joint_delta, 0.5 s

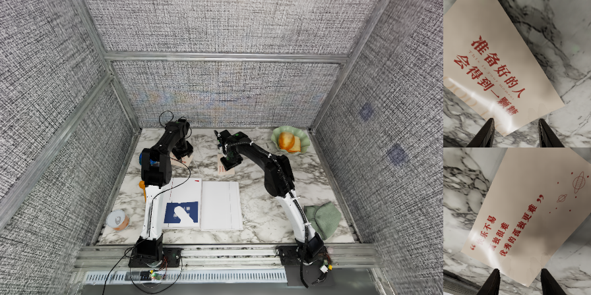R joints 35 143 130 -70 0 3, 417 -14 34, 9 7 -99, 52 -86 -1, 41. L joints -7 141 126 -73 0 -45, 482 239 35, 4 -1 -100, 60 -80 3, 45. Camera -141 52 868, 64 -2 -77, -2 -100 2

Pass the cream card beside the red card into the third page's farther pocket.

R505531494511502505501 L500533492508499500501
